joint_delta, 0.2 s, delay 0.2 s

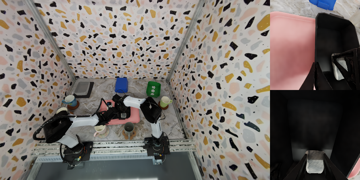R joints 47 111 77 -49 5 45, 267 -36 39, 16 3 -99, 5 -100 -2, 40. L joints -56 90 39 -5 -24 -52, 251 50 52, 64 -22 -74, -3 -97 26, 4. Camera -180 -62 891, 64 -9 -76, -8 -100 5

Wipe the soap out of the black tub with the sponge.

R431510678326506443494 L500500500500500500496
